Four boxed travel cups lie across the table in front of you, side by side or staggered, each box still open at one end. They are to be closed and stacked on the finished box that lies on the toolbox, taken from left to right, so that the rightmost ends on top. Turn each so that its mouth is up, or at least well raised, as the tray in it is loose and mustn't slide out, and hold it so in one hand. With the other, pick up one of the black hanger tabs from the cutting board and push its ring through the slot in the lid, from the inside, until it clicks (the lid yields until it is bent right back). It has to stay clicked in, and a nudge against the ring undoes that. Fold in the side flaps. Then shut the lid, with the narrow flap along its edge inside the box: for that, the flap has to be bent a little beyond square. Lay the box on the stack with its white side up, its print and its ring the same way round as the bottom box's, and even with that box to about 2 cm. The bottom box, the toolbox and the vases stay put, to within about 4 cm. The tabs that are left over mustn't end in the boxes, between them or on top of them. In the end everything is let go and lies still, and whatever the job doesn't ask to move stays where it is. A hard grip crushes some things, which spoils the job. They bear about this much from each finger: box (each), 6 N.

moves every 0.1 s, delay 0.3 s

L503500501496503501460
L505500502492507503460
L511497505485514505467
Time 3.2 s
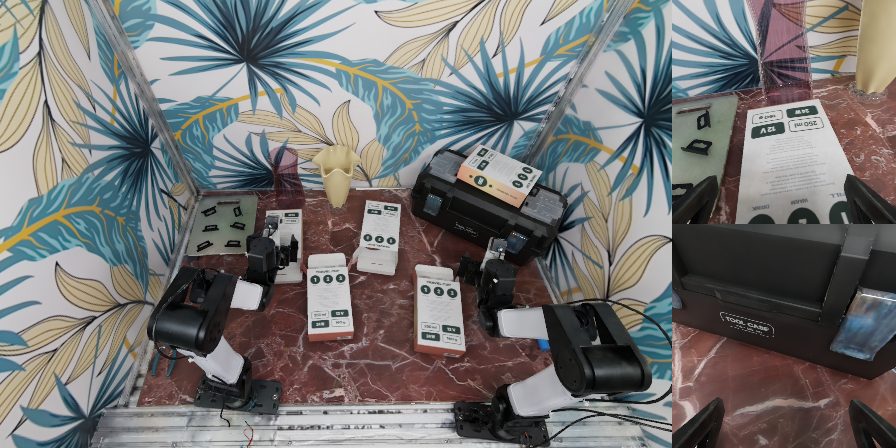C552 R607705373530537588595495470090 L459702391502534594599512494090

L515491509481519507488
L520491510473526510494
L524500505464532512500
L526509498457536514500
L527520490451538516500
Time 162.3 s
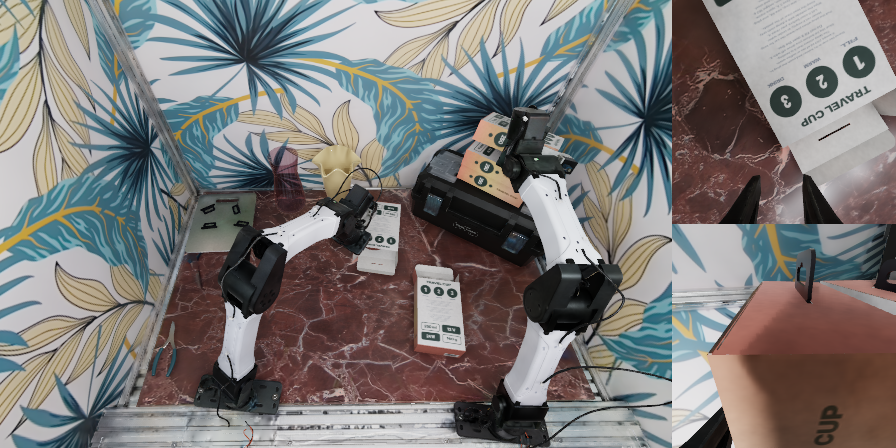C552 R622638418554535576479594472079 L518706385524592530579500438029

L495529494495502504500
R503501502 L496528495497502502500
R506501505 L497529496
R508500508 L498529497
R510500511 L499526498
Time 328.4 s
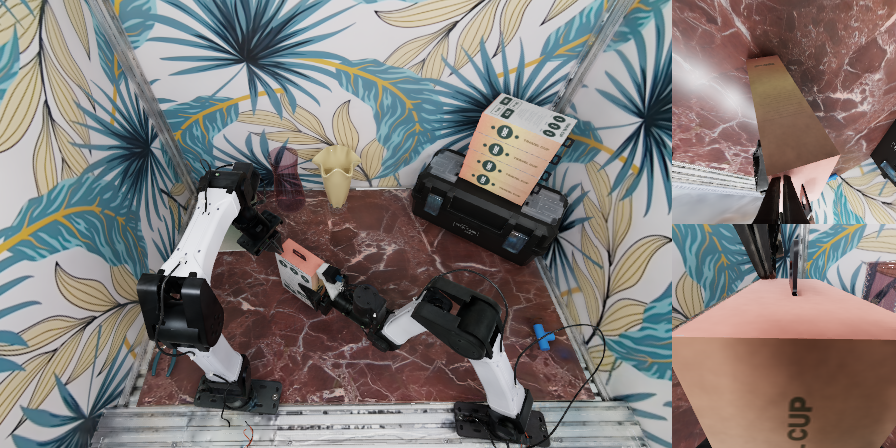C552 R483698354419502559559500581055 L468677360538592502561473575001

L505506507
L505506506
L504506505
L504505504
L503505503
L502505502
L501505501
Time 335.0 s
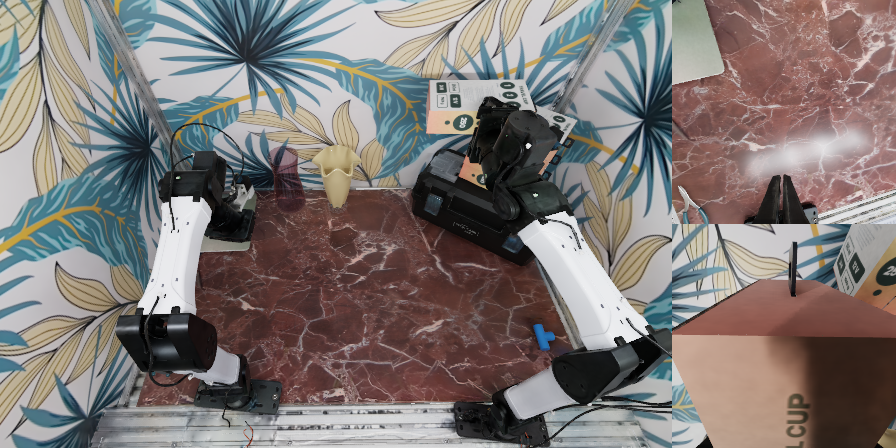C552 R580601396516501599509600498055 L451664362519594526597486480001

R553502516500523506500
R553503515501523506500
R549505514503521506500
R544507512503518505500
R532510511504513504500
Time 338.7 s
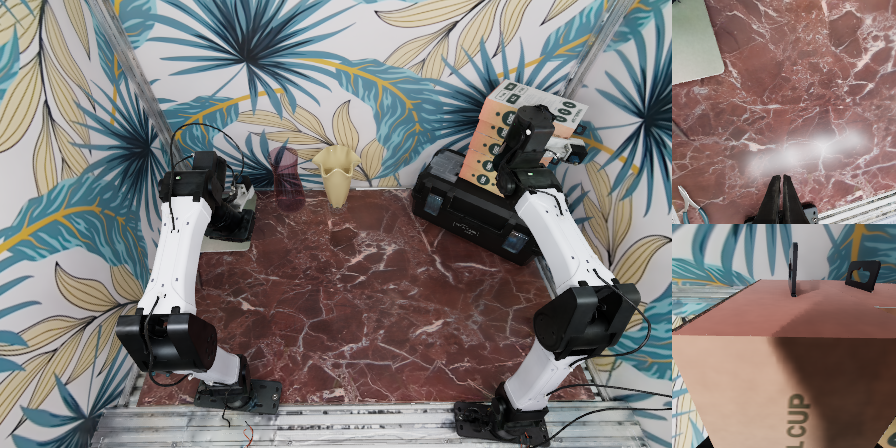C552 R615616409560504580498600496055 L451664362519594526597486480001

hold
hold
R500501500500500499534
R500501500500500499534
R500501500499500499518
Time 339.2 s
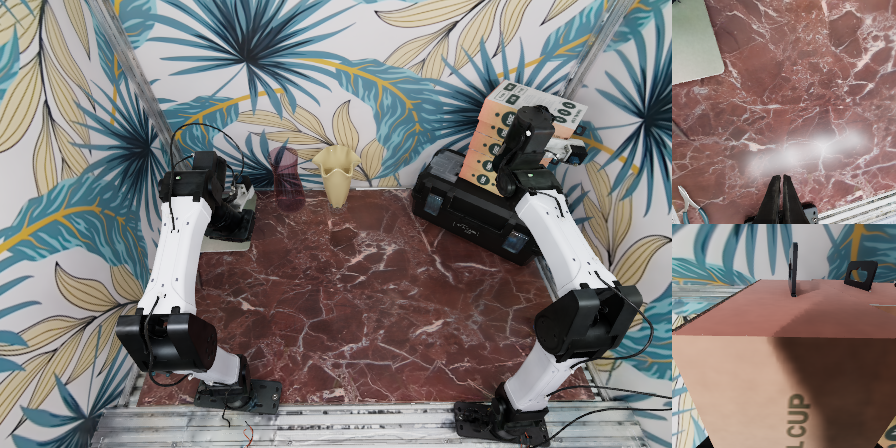C552 R615616409559504580498600496055 L451664362519594526597486480001

R500506502
R499510504496500499500
R499510505496499499500
R499510505496499499500
R499510504497500500500
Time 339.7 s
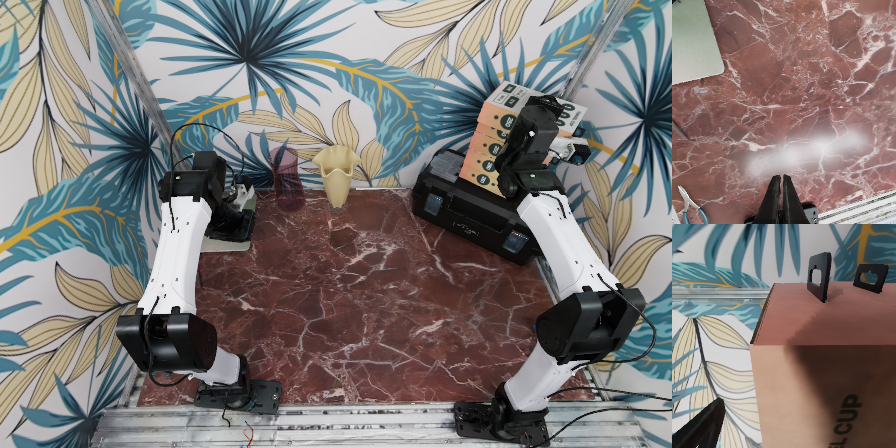C552 R615613407559502580498600499088 L451664362519594526597486480001

R499510504497500500500
R499509504
R499509504
R499507504
R500506503
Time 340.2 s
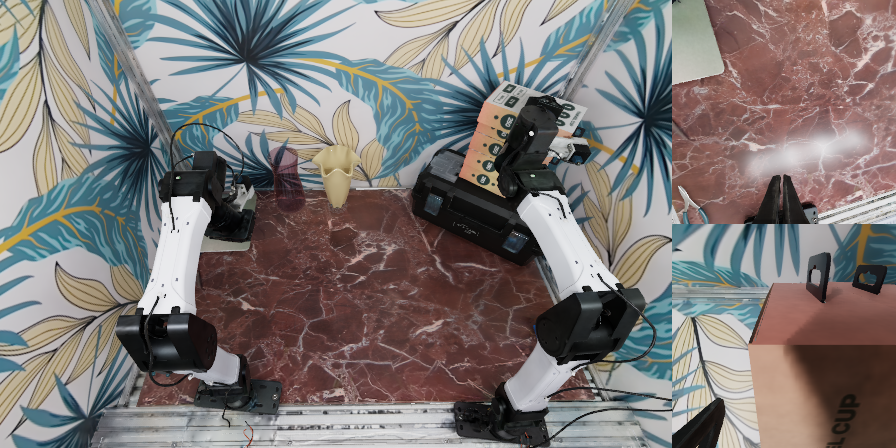C552 R615614407559502580499600498088 L451664362519594526597486480001

R500503502
hold
hold
hold
hold
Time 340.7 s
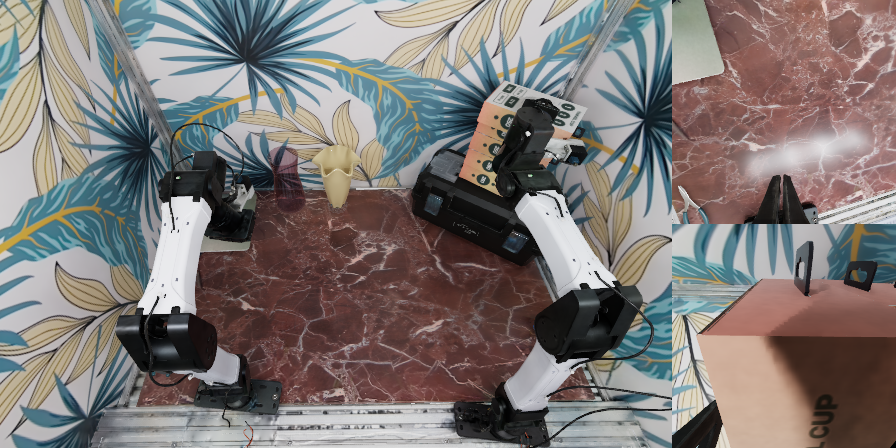C552 R615616409559504580499600496088 L451664362519594526597486480001

R495501493
R489502486
R483500477
R481487467504500501500
R481481463505500501500
R483481464505501501500
R488478473505503501500
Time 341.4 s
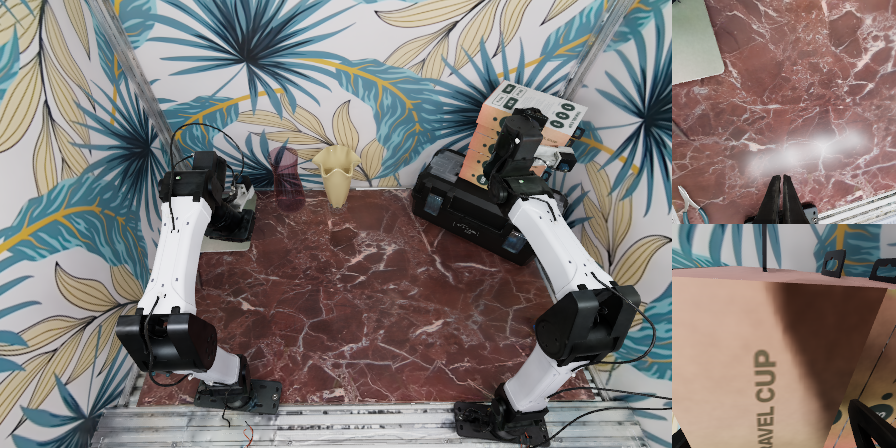C552 R610621407559507581499600492089 L451664362519594526597486480001

R491475482505505500500
R493471492505507500500
R493465497505508500500
R499470504504507499500
R506480508501505499500
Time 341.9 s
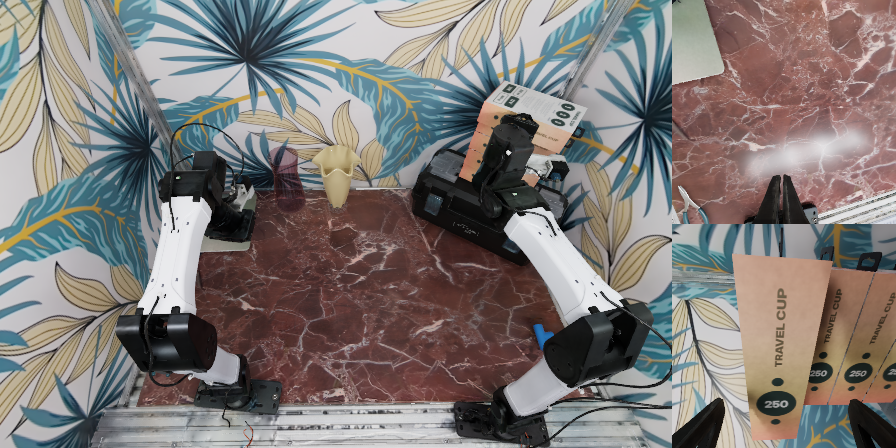C552 R602618399558505581500600494089 L451664362519594526597486480001

R509490505499504498500
R508493501499502498500
R508494497
R508493496
R507493496
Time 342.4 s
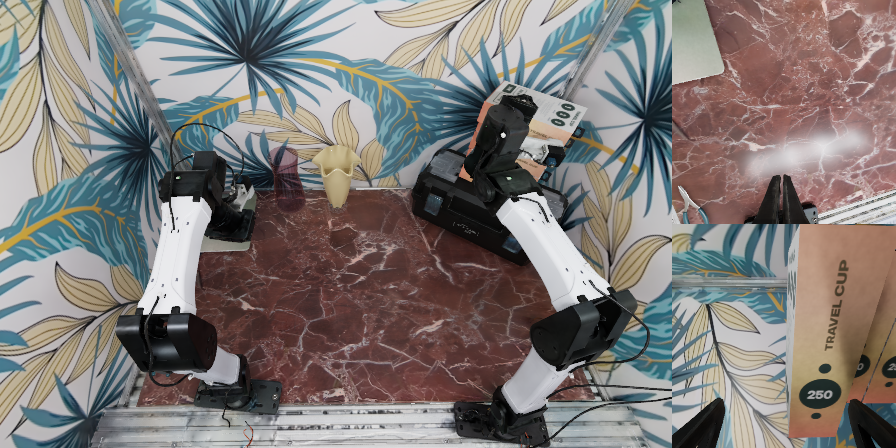C552 R599609402562502578499600499089 L451664362519594526597486480001

R507493496
R506493496
R504493496
R502493497
R501494497
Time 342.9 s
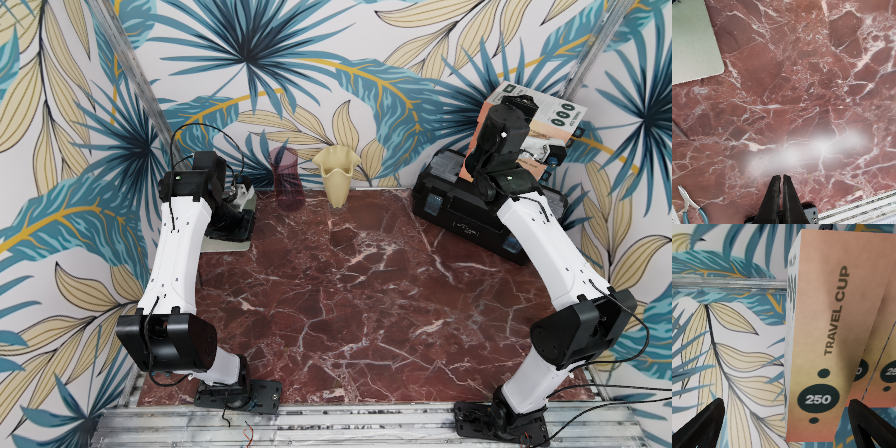C552 R600610402563502578500600497089 L451664362519594526597486480001

R501495497
R501497498
R501497498
R501497498
R500497498
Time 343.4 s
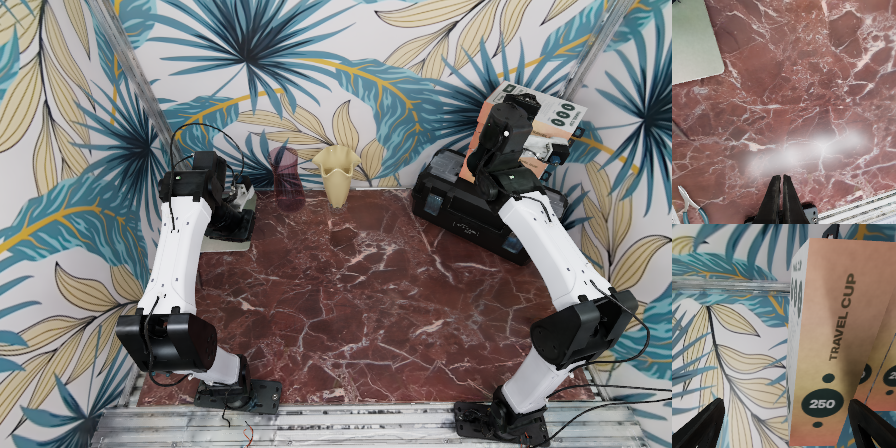C552 R601609401563501578501600498089 L451664362519594526597486480001

R500498498
R500498499
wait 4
R504501504499500501500
R509500508
R512501512498500502500
R510507517497499502500
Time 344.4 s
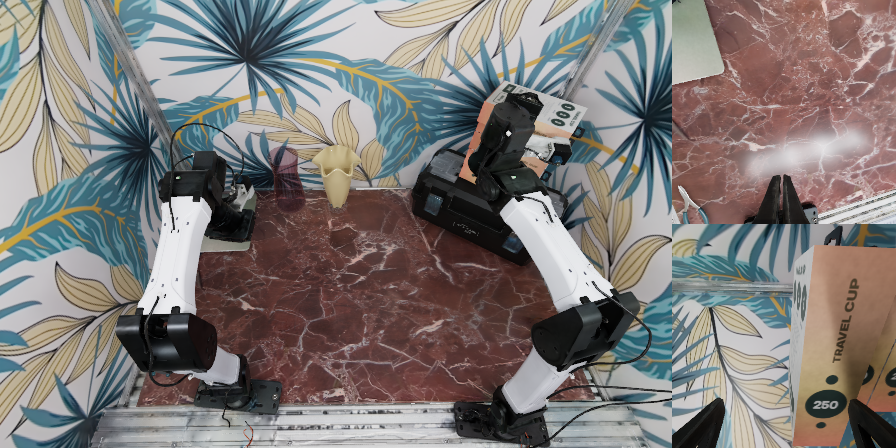C552 R601608401563501577501600498089 L451664362519594526597486480001

R505516522495498501500
R502521525495498500500
R502520525495498500500
R503516524496498500500
R502517521496498500500
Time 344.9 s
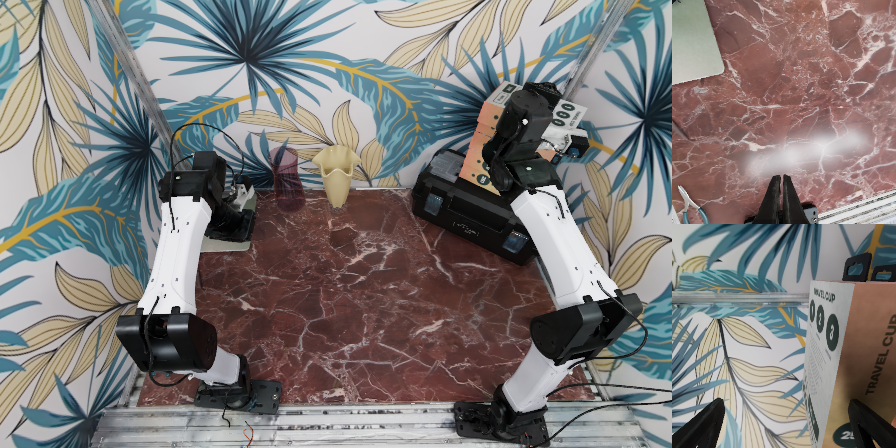C552 R607603401565500576499600500089 L451664362519594526597486480001

R500519518496498500500
R498520515496498500500
R497520515495498500500
R497520515496498501500
R497520515496499500500
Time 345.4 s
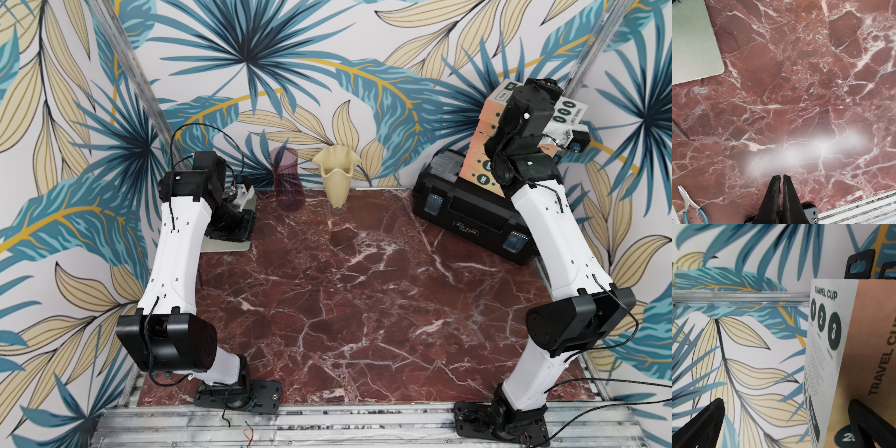C552 R609602404565500576499600500089 L451664362519594526597486480001

R498518513496499500500
R498515510496499500500
R499509505
R500504501
hold
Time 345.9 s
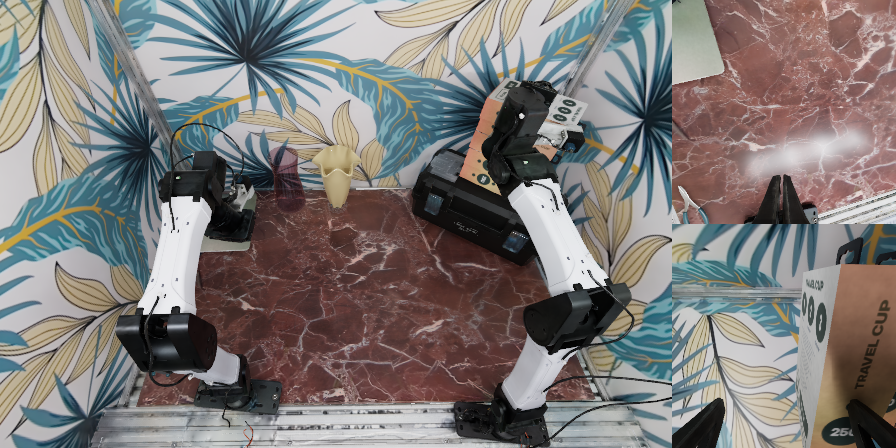C552 R608606407564502577499600498089 L451664362519594526597486480001

hold
R501499499
R501499499
R501498499
R501498499
R500498499
